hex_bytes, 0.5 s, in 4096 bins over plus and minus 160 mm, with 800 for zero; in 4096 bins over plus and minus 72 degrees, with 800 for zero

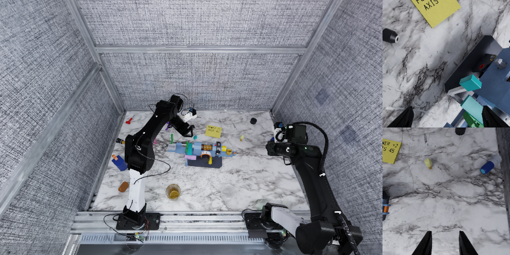R 389 662 417, 1 80 60, 100 -1 -2, 29. L -24 717 552, 45 89 9, 59 -22 -78, 77. Camera 878, 0 78 63, 100 0 0

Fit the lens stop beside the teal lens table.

800800800800800800B00994588AF38728C241A682
